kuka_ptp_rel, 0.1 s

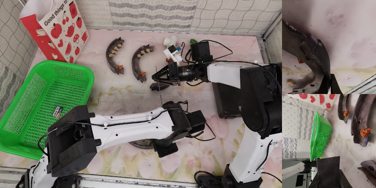R joints 11 114 65 -7 -69 19, 374 -71 108, 2 95 -30, 26 -29 -92, 26. L joints -71 128 101 -70 -1 -2, 134 -73 37, -4 11 -99, -94 -35 0, 5. Camera -3 -23 711, 45 2 -89, 1 -100 -2

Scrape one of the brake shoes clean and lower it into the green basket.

R: PTP_REL {A1 -2.63, A2 -3.32, A3 -4.14, A4 3.11, A5 1.95, A6 3.36}
R: GRIP(0.0)
L: PTP_REL {A1 0.14, A2 -0.43, A3 2.89, A4 -4.44, A5 0.45, A6 -1.23}
L: GRIP(0.0)
